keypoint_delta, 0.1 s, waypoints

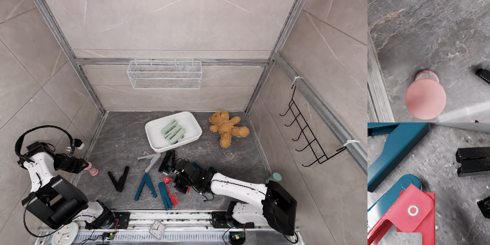R -40 786 272, -58 78 24, 38 0 92, 9. L -527 734 341, 11 91 40, 96 0 -26, 67. Camera 884, 1 76 65, 100 -1 0

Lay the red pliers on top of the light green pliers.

R501494499502499509495498492 L500500500501500499501500500
